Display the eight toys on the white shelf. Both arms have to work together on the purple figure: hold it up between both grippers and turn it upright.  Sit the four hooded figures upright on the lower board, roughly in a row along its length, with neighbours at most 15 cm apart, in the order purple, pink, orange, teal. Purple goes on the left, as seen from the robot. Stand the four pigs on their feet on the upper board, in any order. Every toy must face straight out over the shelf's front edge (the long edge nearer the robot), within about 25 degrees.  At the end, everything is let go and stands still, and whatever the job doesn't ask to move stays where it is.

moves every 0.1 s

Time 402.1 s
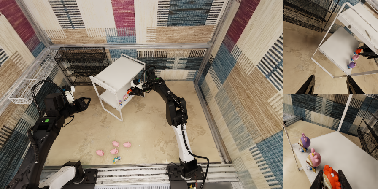C551 R476673394405525483478479595027 L422649359530548583588453495052

R501510499
R501510499
R501509498
R501508498
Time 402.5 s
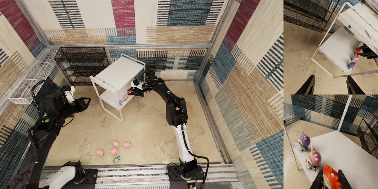C551 R476674394405525483478479595027 L422649359530548583588453495052

R501507498
R501505499
R501505498499499500514
R501504498499499500507
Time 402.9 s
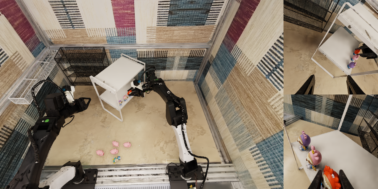C551 R476674394405525483478479595033 L422649359530548583588453495052

R501504499
R501504499
R501504499
R501503499
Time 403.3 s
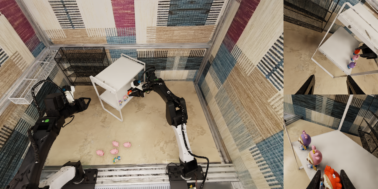C551 R477675393405526483477479595034 L422649359530548583588453495052

R501503499
R500501500
R500499500
R500497501500500501515
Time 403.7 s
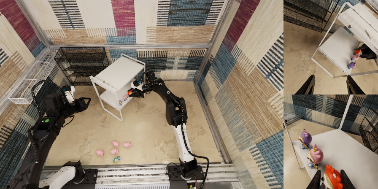C551 R477676393405526482477481595037 L422649359530548583588453495052

R500495501500500501515
R500495501501500501508
R500495501
R500495501
R500495501
R500495501
R500495501
R500496501
R500496501
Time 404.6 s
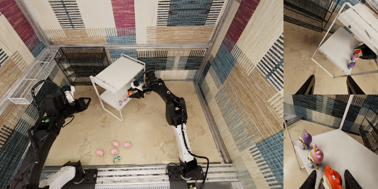C551 R477676393405526482477481595048 L422649359530548583588453495052

R500496501
R500496501
R500497501
R500497501
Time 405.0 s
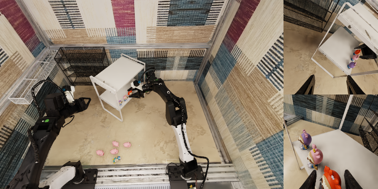C551 R477676393405525482477480595048 L422649359530548583588453495052

R500498500
hold
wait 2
R506498500
R511496502
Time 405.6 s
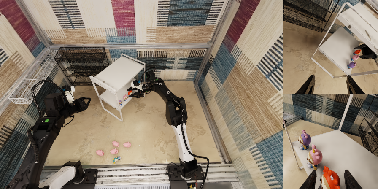C551 R477675393405525482477480595048 L422649359530548583588453495052

R514495502
R517495502
R520502502
R521507501496499499500
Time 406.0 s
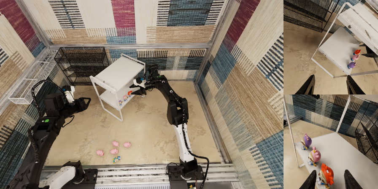C551 R481669395404524484478475594048 L422649359530548583588453495052

R522510500494499498500
R524511499493499498500
R526516492490500496500
R527521485488501493500
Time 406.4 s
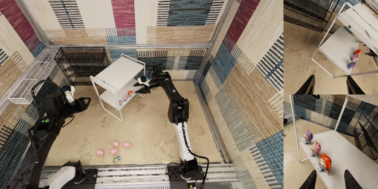C551 R488669397405525484478476594048 L422649359530548583588453495052

R519530475486503491500
R511532468486503490500
R504526463491504490500
R499516467499504490500
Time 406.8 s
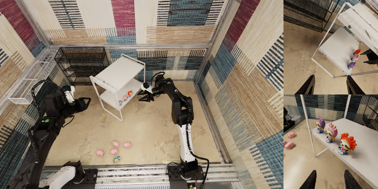C551 R494680386406530482480496598048 L422649359530548583588453495052

R496510477502503492500
R492514479502504492500
R490522477500505491500
R492526474498506490500
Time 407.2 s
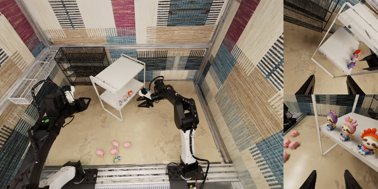C551 R492685377408535484483500598048 L422649359530548583588453495052

R489523473500507491500
R489520474502508491500
R490520474503509491500
R490519475504509492500
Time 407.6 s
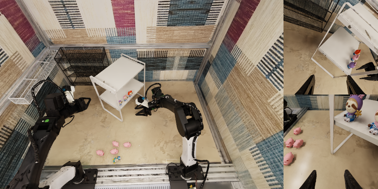C551 R489692365410541487487504599048 L422649359530548583588453495052

R491520475505510493500
R492521474505511493500
R492521473506511494500
R492519474507510496500
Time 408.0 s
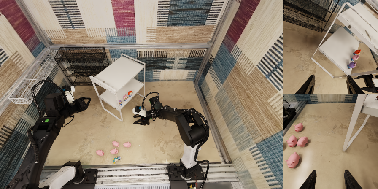C551 R486699352412546492493505600048 L422649359530548583588453495052

R494515482507509497500
R495514483506509498500
R495513482507509498500
R496514476506508499500
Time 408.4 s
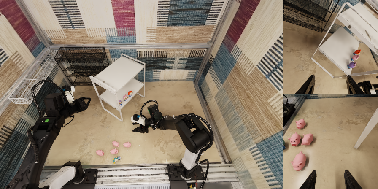C551 R485705342413549496497504600048 L422649359530548583588453495052

R496513476506507499500
R497511481506508500500
R498509484506508501500
R499507485506507501500
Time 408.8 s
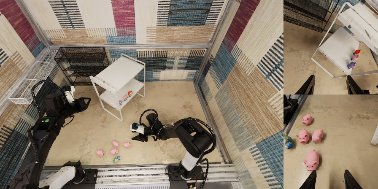C551 R484710331413550497500505600048 L422649359530548583588453495052

R500505487506507502500
R499503488507507502500
R499503489506506502500
R499500496506506502500
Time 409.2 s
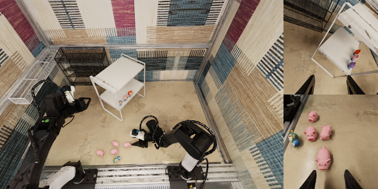C551 R484713324413550499502505600048 L422649359530548583588453495052

R499499499506506502500
R499500499506505502500
R499502496505505501500
R499501498505504501500
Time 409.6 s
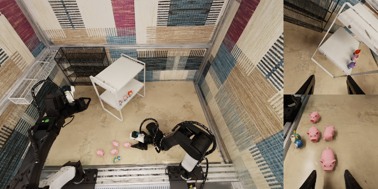C551 R484714321413549501503504600048 L422649359530548583588453495052

R498502501505505501500
R497504502504505501500
R497506500504504500500
R497509499503504500500
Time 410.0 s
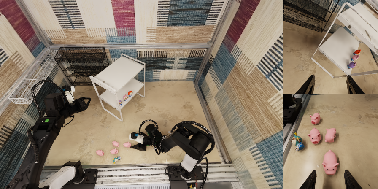C551 R482714320412547502503503600048 L422649359530548583588453495052

R499508501503504499500
R500507503503504499500
R501504504503504499500
R502504504503504499500
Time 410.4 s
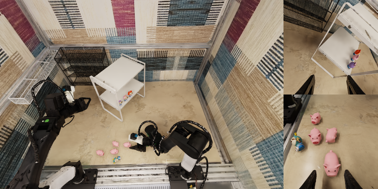C551 R482714319412547502504503600048 L422649359530548583588453495052

R502504504503504499500
R502504504503503499500
R502504503503503499500
R502504502
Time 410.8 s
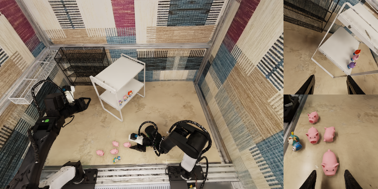C551 R482715320412548505506501600048 L422649359530548583588453495052

R501502501
hold
hold
hold
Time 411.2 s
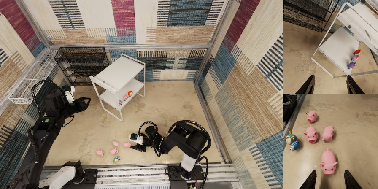C551 R482715320412548507508500600048 L422649359530548583588453495052

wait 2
R493503499499496500500
R487506498499494500500
R485505499499494501500
R483501499500494502500
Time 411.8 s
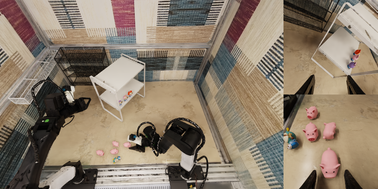C551 R480719320413550504505502600048 L422649359530548583588453495052

R484498500501495503500
R484498500501495503500
R485498501501496503500
R487497501501497503500
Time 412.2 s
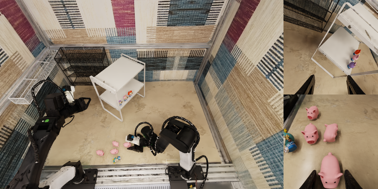C551 R477721320413550502503501600048 L422649359530548583588453495052

R487497501501497503500
R487497501501498503500
R488497502501498502500
R490496502
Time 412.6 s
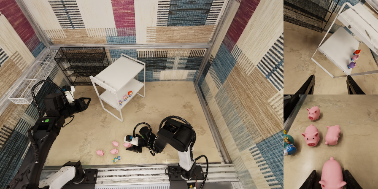C551 R475721319413549500501501600048 L422649359530548583588453495052

R493495503
R495496503500500502494
R495497503500500501494
R496497503500500501488
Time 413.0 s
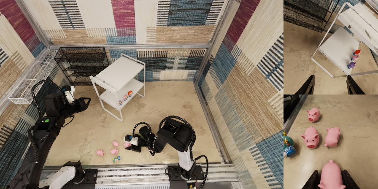C551 R474721320412548500501500600041 L422649359530548583588453495052

R496497502500500501488
R498499501499500501488
R499500500499500500488
R500501500499500500488
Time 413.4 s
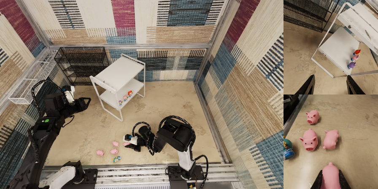C551 R473720320412548501501500600025 L422649359530548583588453495052

R500500499499499500488
R500501499499499500488
R500500499500499500494
R501501499500500500494
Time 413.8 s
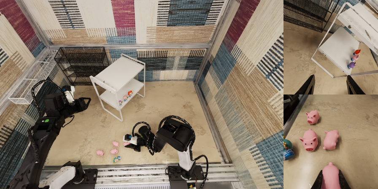C551 R473720320412548500501500600024 L422649359530548583588453495052

R501500499500500500494
R501500499500500500504
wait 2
R502488501
R504476503
R502458516500504500500
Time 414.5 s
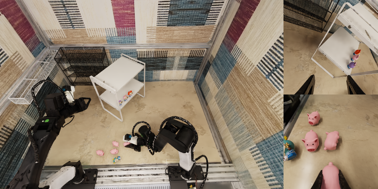C551 R473717320412548500500501600024 L422649359530548583588453495052

R498445528501507502500
R495441540500510501500
R495446544498512499500
R499449543496514496500
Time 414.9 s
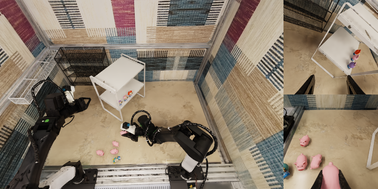C551 R469696333409542509508497600024 L422649359530548583588453495052

R503449542496515495500
R509446540496516495500
R513443539496517495500
R516441537495518494500
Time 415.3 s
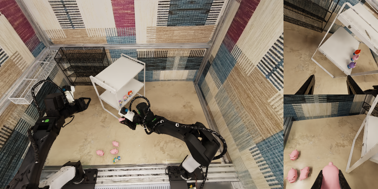C551 R468678346412543520521499598024 L422649359530548583588453495052

R518440536495518493500
R521439534495519493500
R523439533495519493500
R525440531496520494500
